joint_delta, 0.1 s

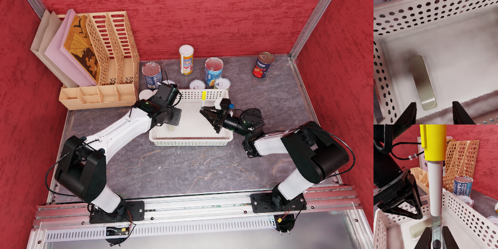R joints 26 97 27 70 -31 -1, 326 -42 167, 52 85 -1, 85 -52 1, 10. L joints -34 95 69 -33 -4 -13, 345 81 111, 45 -22 -86, -35 -94 6, 40. Camera -81 43 853, 46 -2 -89, -6 -100 -1

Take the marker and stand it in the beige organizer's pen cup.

R500500500500500500491 L514458550454601629499
